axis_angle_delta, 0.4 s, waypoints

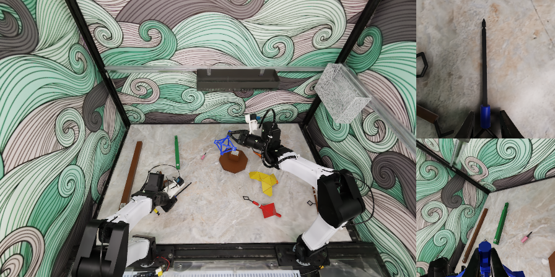R 435 -37 247, 56 81 -20, 40 -47 -78, 12. L 236 232 15, 39 -30 -87, -71 -70 -7, 31. Camera -135 75 876, 65 -1 -76, -1 -100 1

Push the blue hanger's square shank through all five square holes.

right position: 0.0 0.0 0.0; rotation: 0.81 -0.46 0.37 0.3; gripper: 0.0
left position: 0.0 0.2 -0.2; rotation: 0.82 0.18 0.54 0.7; gripper: 3.2
